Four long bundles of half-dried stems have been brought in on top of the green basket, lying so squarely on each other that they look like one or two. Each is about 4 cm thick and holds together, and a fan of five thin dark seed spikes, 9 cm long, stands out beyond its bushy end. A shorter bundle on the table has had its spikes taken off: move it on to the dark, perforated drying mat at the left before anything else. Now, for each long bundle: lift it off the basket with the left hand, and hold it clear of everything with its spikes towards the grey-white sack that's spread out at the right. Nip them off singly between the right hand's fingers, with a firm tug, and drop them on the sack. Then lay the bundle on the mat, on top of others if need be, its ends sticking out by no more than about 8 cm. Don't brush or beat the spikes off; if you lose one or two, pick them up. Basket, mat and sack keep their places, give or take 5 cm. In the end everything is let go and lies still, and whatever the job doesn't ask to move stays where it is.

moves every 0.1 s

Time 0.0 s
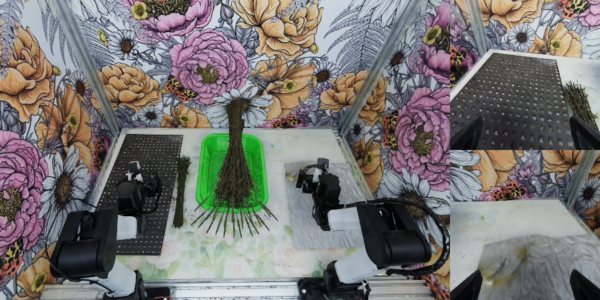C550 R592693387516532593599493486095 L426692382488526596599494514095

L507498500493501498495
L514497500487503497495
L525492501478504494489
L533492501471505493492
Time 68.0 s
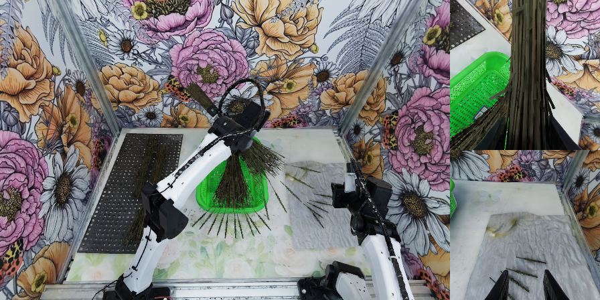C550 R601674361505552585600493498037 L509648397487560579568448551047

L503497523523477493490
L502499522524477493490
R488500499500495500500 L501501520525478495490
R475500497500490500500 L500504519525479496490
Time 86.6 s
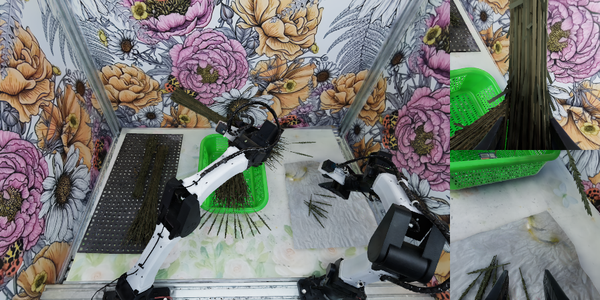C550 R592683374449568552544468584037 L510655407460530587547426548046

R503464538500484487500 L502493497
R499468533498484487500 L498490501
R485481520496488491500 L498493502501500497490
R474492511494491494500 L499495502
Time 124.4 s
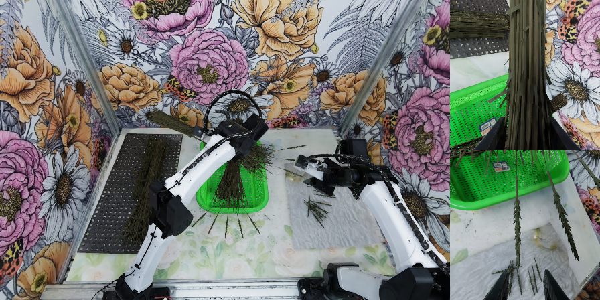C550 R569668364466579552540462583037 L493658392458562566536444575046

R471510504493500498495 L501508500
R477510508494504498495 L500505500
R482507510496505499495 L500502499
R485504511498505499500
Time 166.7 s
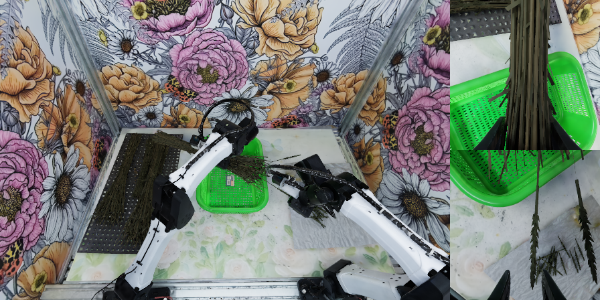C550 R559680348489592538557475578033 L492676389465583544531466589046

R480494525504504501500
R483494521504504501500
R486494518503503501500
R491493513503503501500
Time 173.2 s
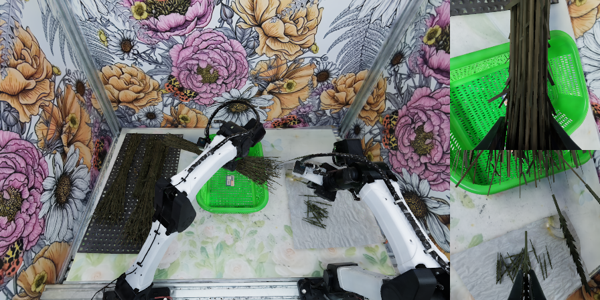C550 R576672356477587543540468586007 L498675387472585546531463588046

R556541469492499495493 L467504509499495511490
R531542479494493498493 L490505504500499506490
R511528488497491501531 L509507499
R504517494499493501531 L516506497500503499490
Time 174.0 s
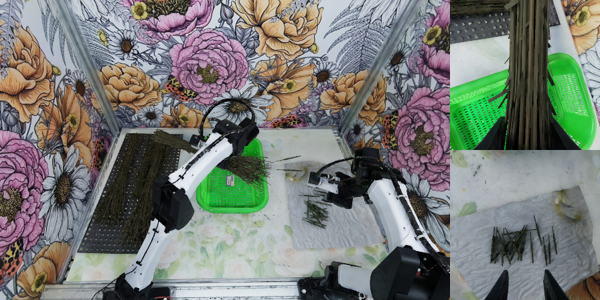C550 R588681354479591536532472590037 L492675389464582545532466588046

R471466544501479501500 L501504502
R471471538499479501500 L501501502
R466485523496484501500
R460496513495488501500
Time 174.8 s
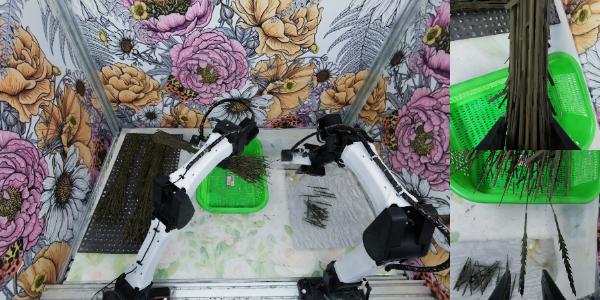C550 R563670374468589531503468595032 L492676390465582545531465588046

R486513503497504500500
R490513502497504499500
R497511500497504499500
R500511498497503499500
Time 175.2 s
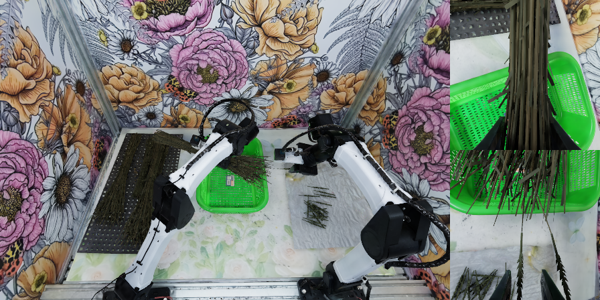C550 R559671376468589532504468595032 L492676389465582545531465589046

R503511497496503499500
R503511496496502499500
R503511495496502499500
R503511495496502499500
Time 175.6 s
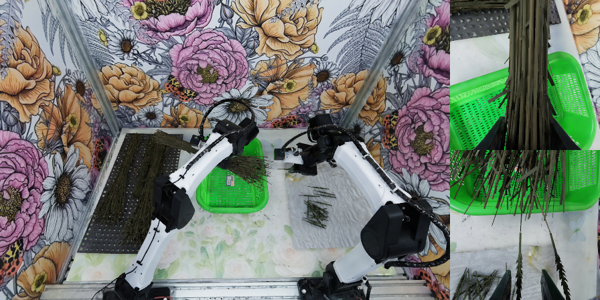C550 R559672375468589531505469595032 L492676389465582544531465589046

R503509496497502499500
R502505498
R501502499
hold
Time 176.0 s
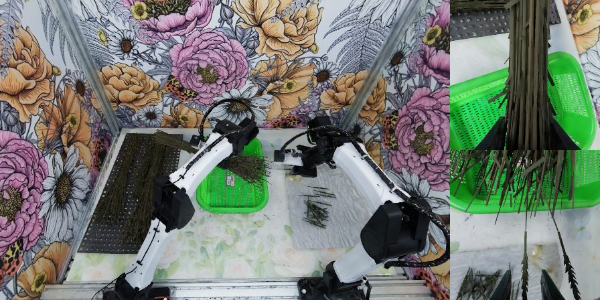C550 R560674375469590530506471595032 L492676389465582544531465589046

hold
hold
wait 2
R500500500500500500468
R500500500500500500468
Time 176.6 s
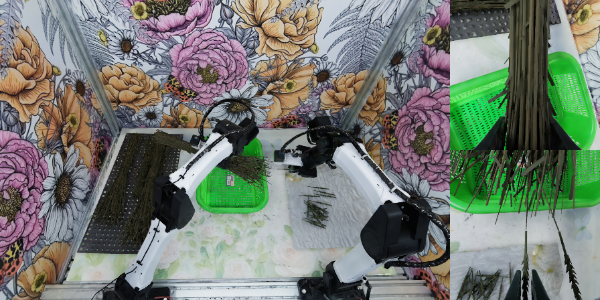C550 R560674375469590530507471595009 L492676389465582544531465589046

R500499500500500500488
R500499500500499500494
R500500500500499500493
R500500500500499500493
R518494491
R536490482
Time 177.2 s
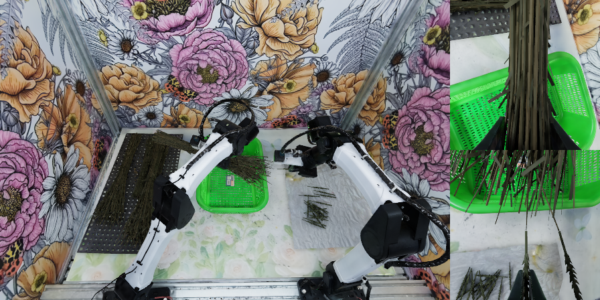C550 R561674375468590530506471595007 L493676389466583544531465589046

R554486471
R568483461 L495499500
R569505461499500495493 L483499500499498506490
R567529463497501492493 L467500502498496511490
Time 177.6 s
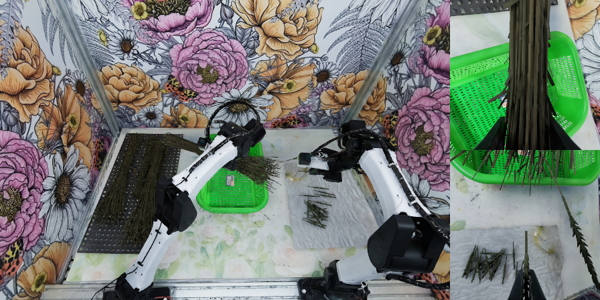C550 R580671367467588533511469595007 L497677389471584546530463588046

R544543471496498494493 L467500504498496510490
R520541484499494497493 L490499499500500505490
R509523496503494498531 L510497495501503500490
R506509502505496498531 L516497495501504498490
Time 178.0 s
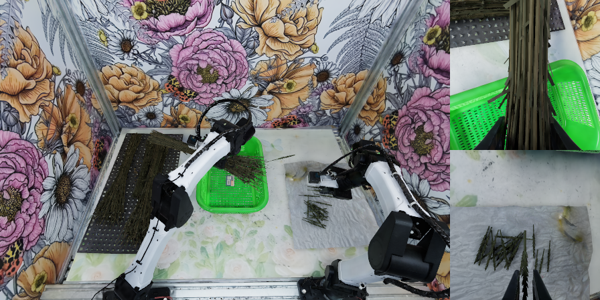C550 R587685361469591527508475596025 L489678390462582543530468590046

R501494511505496499523 L512495498502503497490
R496488515503494500500 L505495501502501497490
R489477528501490500500 L502495503502499497490
R483466539500486500500 L500495502501499497490
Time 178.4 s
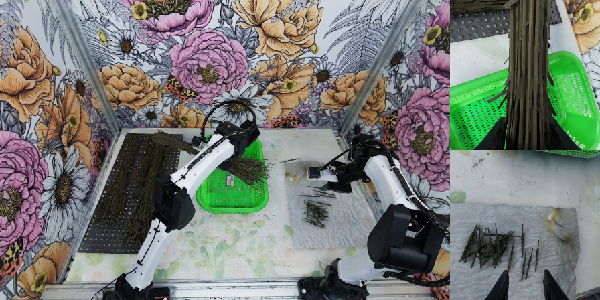C550 R587681368469591528502471596037 L492678389463582544532467589046

R477462542499484501500 L499495502501499497490
R476463537497484501500 L499497501
R474469527495485501500 L499497501
R471474521494485501500 L501497500
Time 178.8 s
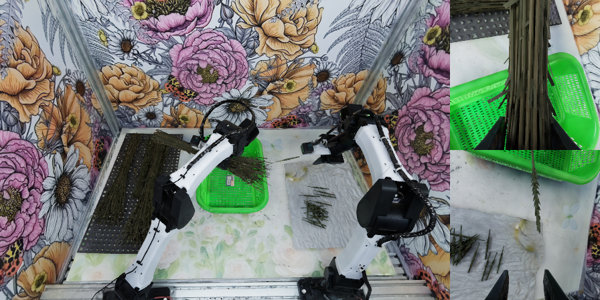C550 R580670386466590527486467593037 L492677389463582544532466589046

R465488506494489502500 L501497499
R461499495493493502500 L501497499
R463507486493496502495 L501497499
R466509488495499502495 L501498500
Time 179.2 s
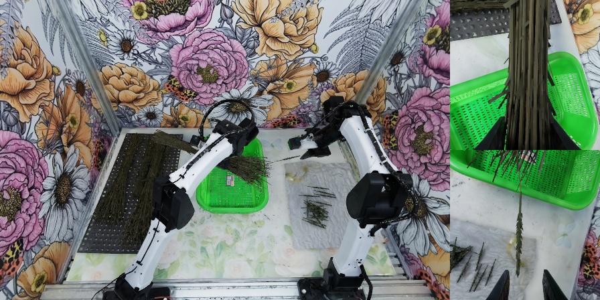C550 R568669388463591520477470593034 L492677389465582544531466589046

R473510490496501501495 L500499500
R478505494499503501500
R484497497501503501500
R488494498502503500500
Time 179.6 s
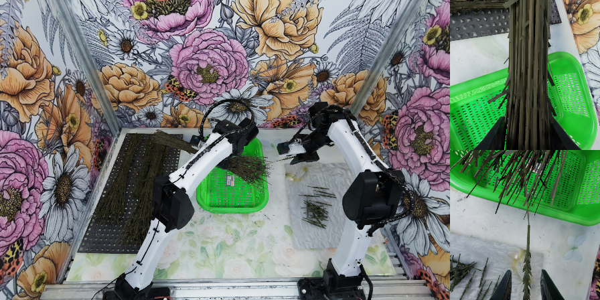C550 R561674386462591515477475594031 L492677389465582544531466589046

R494491498503502500500
R497491496
R499490495
R500490495
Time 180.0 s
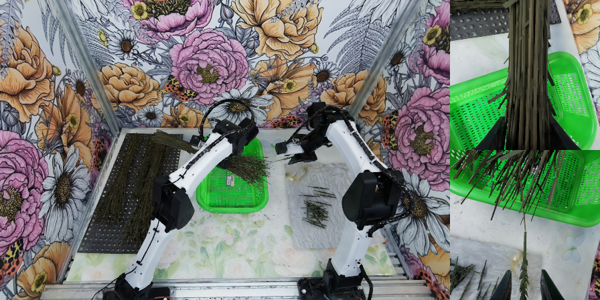C550 R560675386462591516478474594031 L492677389465582544531466589046

R500490496
R500490495
R499491496
R499495496
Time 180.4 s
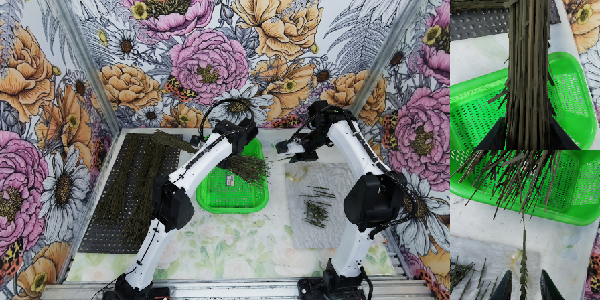C550 R560672386462591519478472593031 L492676389465582544531465589046

R499499497
R500502498
R501502498
R501502499
R500502499
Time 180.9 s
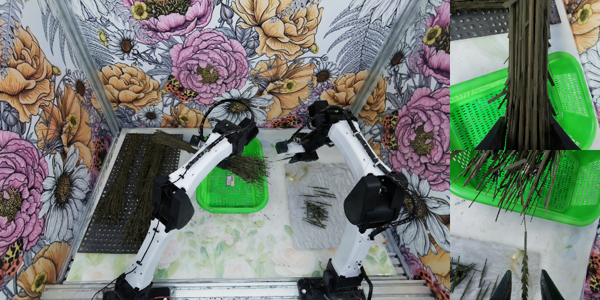C550 R560671385462591519478472593031 L492676389465582544531465589046

hold
hold
hold
R500501500499500500469
R500501500499500500469
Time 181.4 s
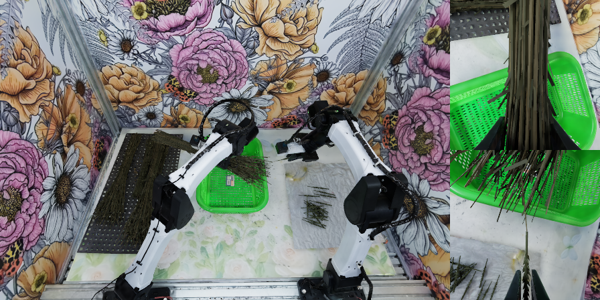C550 R560672385463591518478472594009 L492676389465582544531466589046

R500501501499500500488
R500501501500500500493
R500501502500500500493
R500501502500500500493
R516496496
R531490491
R546485484
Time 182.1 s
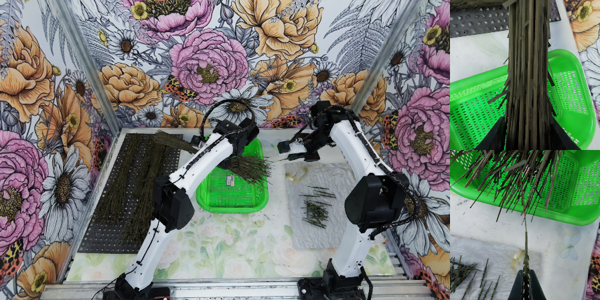C550 R561671385460590517479472594007 L494677389467583545531465588046

R560480479 L497500500
R567488476501501496493 L489500500499498504490
R572500475502504493493 L479499501498497507490
R565524478501507491493 L467499502497495510490
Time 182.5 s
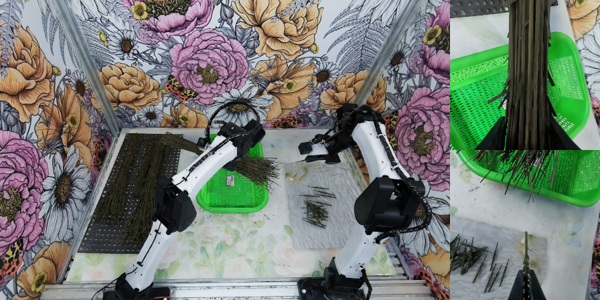C550 R575668381457588519482471594007 L500677388473584547532462587046

R547543482500507493493 L469498504498495509490
R518543493502503496493 L492498500500500504490
R509534503505502497493 L510499496501503501490
R509516509508502497531 L517501496500504499490
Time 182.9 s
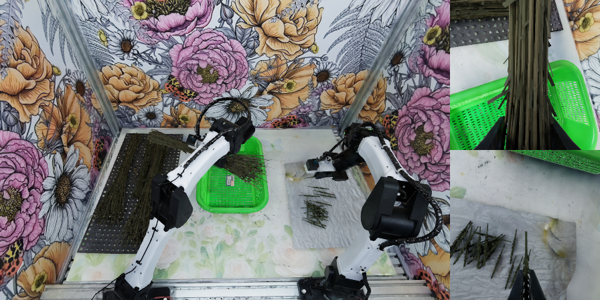C550 R586685374463591515487479597011 L489676390462582543529466589046

R508504509509501498531 L512501498500503498490
R501489507508501498523 L505502502
R494481505506501499500 L500507502
R479466504504501499500 L500507502
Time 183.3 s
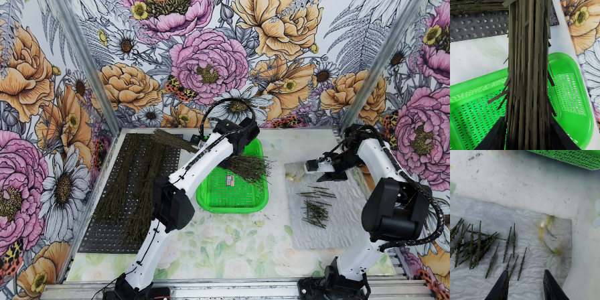C550 R586684376464591519488475596037 L492675389464582545531465588046

R467452505504501499500 L499507502
R462446504503501500500 L500504502
R466449499 L500504501
R481468495499504500500 L501503500
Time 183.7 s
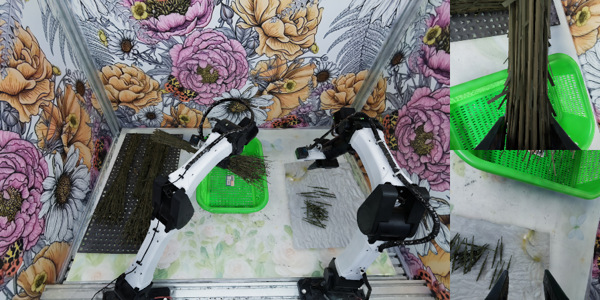C550 R574670379464590523485470594037 L492676389465582545531465588046

R493484493498504500500 L502503499
R500495493497504500500 L501502499
R502496495499503500500 L501502499
R502495497
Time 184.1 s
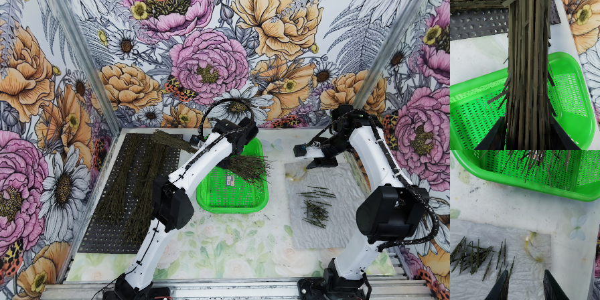C550 R573668378464591521487473595037 L492676389465582545531465589046

R501495499
R501495499
R501495499
R501496499
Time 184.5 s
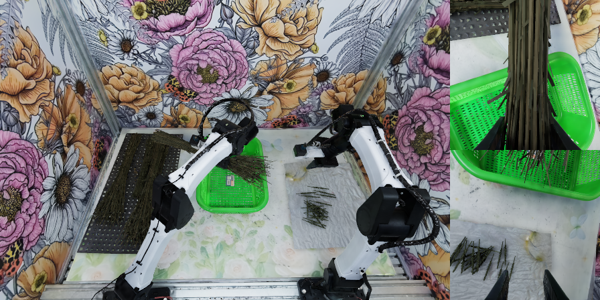C550 R573668378464591522488473595037 L492676389465582545531465589046

R500497500
hold
hold
hold
L486501501499505501490
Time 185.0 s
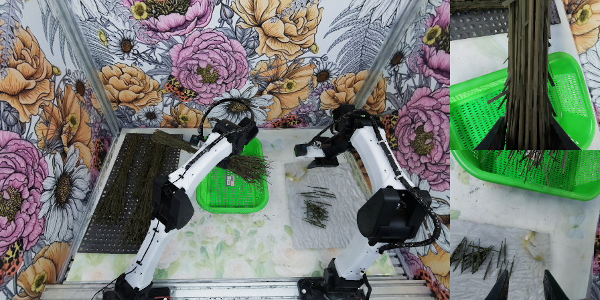C550 R573667377464591523489472595037 L492677389465583544531466589046

L473501501498510502490
L454494503498517502490
L445474511502522497490
L442467516504526496490
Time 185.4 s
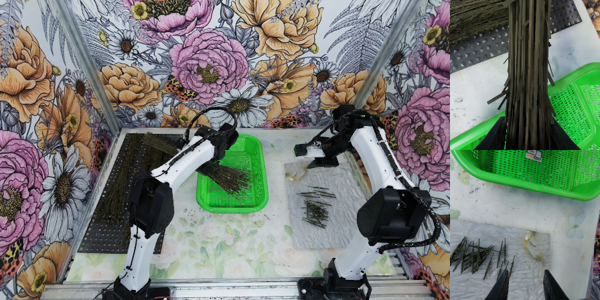C550 R573667377464591523489472595037 L474683386465585538544479587046

L444471517504530496490
L447482517503532499490
L448489516501534500490
L448490517502535501490
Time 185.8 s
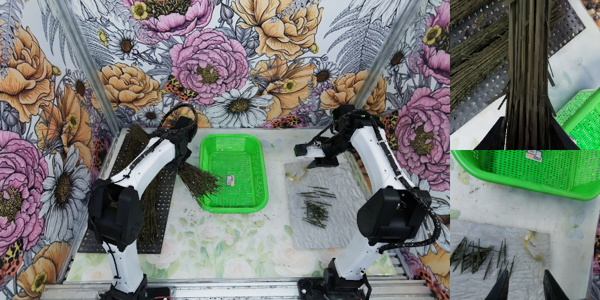C550 R573667377464591523489472595037 L454682387473588540561483578046

L446489517503536501490
L445489516504536501490
L444490516504537502490
L445492516505537502490
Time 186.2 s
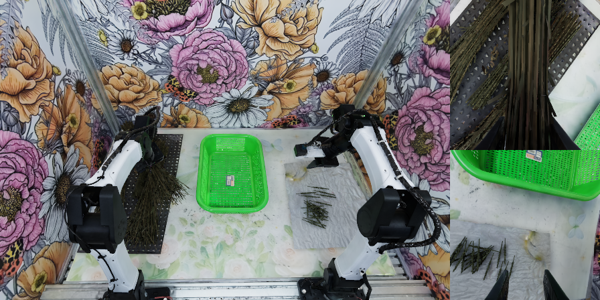C550 R573667377464591523489472595037 L429685388486591540581488557046

L446493516505538503490
L449497516504537503490
L452501517503537503490
L460501518503535503490
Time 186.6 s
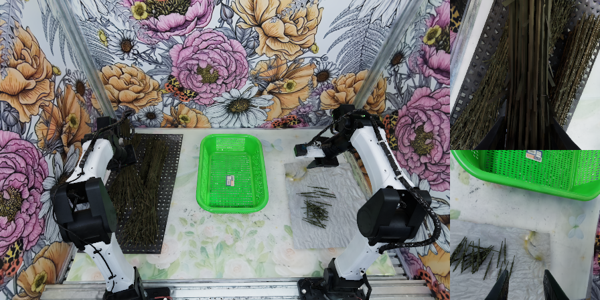C550 R573667377464591523489472595037 L409688389496592540594490533046

L466499515503533503490
L474503512503530503490
L477508511503527503490
L485517509504520502490
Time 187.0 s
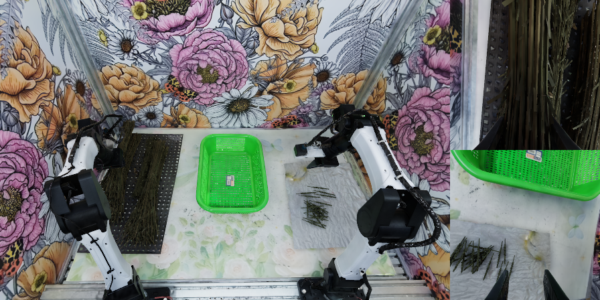C550 R573667378464591523489472595037 L399692391502593538599493511046

L492522509504515501490
L498522510506510500490
L500522512506506500490
L499519513507504500490
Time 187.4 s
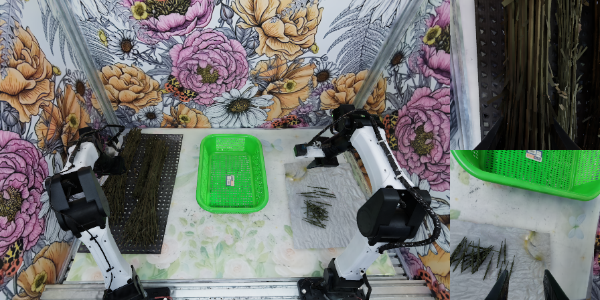C550 R573667378464591523489472595037 L398703389506594535600493500046

L497514514507502500490
L497508514508502500490
L498506513507502500490
L498503511506501499516
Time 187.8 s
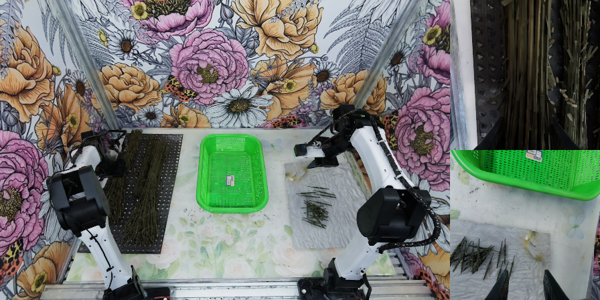C550 R573667378464591523489472595037 L397707390506593537600494499046

L499501510505501499516
L499499509504501499515
L499499508504501499500
L499499508504501498500
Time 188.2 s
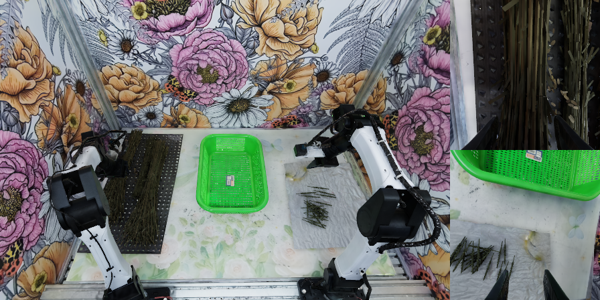C550 R573667378464591523489472595037 L397707391505593537600495499061

L499499508504501498500
L499499507504501499500
L499498506503501499500
L499497504
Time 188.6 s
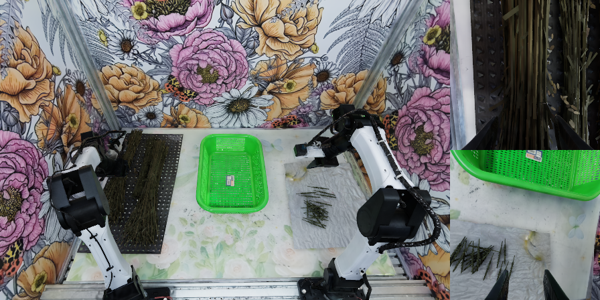C550 R573667378464591523489472595037 L397707392507591540600493498061

L500498502
L499498501
L499498501
L499498501
L499498501
L499498501
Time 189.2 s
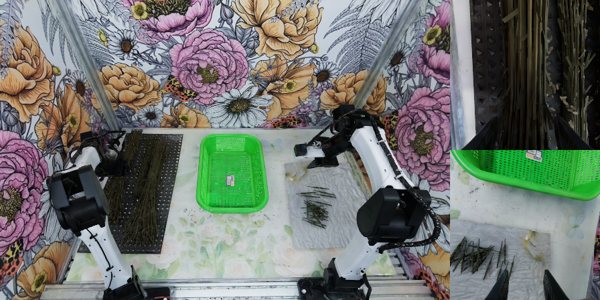C550 R573667378464591523489472595037 L397707393508591540600493498061

hold
hold
hold
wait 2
L500489499
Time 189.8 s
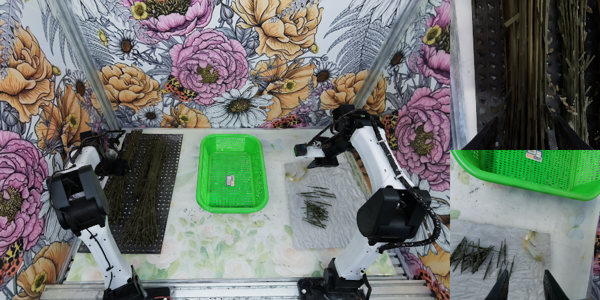C550 R573667378464591523489472595037 L397706393508591541600493498061

L500478499
L501459496
L502447490
L504442475
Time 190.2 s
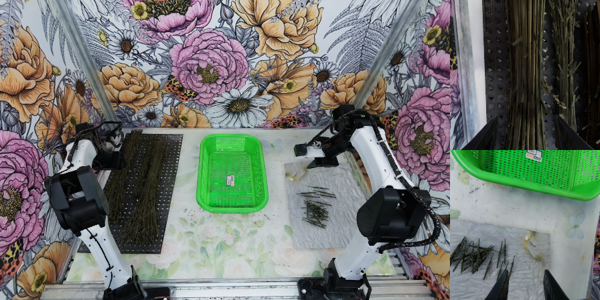C550 R573667378464591523489472595037 L396697394507591541600493498061

L506438461
L507440452499500500508
L508443451500500500508
L508456459500501500506
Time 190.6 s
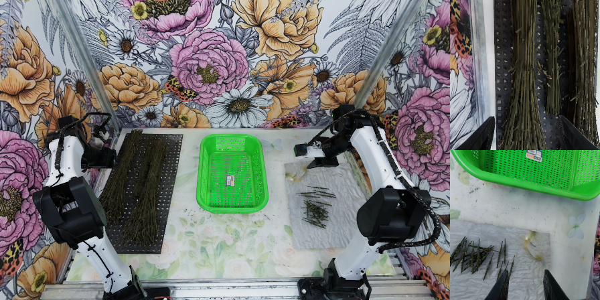C550 R573667378464591523489472595037 L396682384506591541600494499068

L509469467
L509483478
L508490486
L506492491
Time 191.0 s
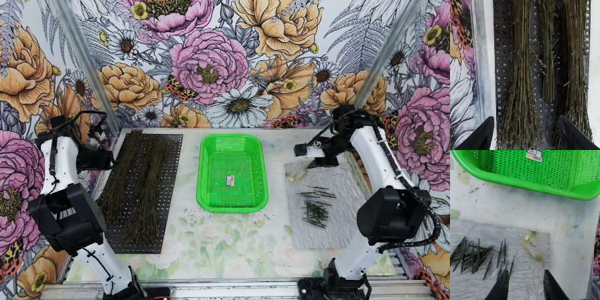C550 R573667378464591523489472595037 L397676377507592539600493498070

L505491493
L505491494
L505490494
L504491495
